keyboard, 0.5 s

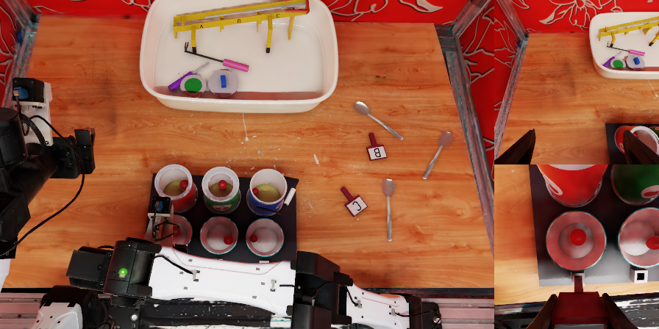R -130 773 121, 3 95 32, 100 -1 -6, 41. L -282 593 290, 1 64 77, 100 1 -1, 80. Camera 860, 3 93 37, 100 -3 0

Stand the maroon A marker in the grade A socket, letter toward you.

R> f2 x41
